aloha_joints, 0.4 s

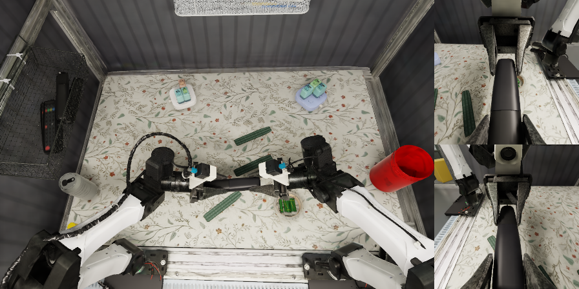R joints 22 72 37 -6 -63 -38, 206 -55 182, -3 96 -29, 100 3 -1, 32. L joints -29 73 29 17 56 23, 203 31 169, 2 -96 -26, -100 -2 0, 33. Camera -1 -3 868, 42 7 -90, 2 -100 -6
[-0.509, 1.277, 0.514, 0.294, 0.979, 0.402, 0.37, 0.382, 1.250, 0.640, -0.102, -1.091, -0.661, 0.36]

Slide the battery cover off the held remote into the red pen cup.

[-0.492, 1.272, 0.513, 0.278, 0.993, 0.416, 0.00, 0.366, 1.245, 0.642, -0.121, -1.101, -0.684, 0.00]
